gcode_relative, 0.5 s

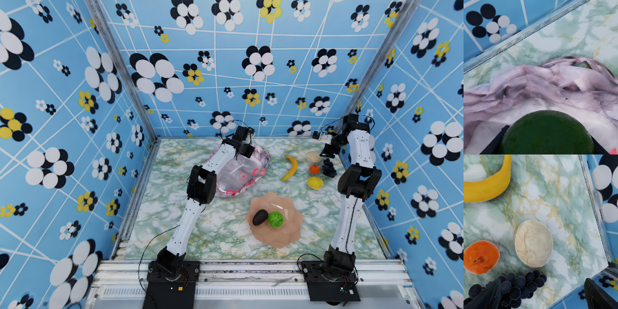R 546 -414 129, 39 20 -90, 88 -38 29, 82. L 586 -8 76, 56 -35 -75, -56 -83 -3, 65. Camera -123 72 888, 64 0 -77, 0 -100 -1

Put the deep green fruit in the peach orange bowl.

T1 G91 G1 X0.4 Y-0.1 Z1.0 A-0.1 B0.1 C0.0 S82.7
T2 G91 G1 X-67.2 Y-10.4 Z21.3 A0.4 B4.0 C-0.9 S23.0
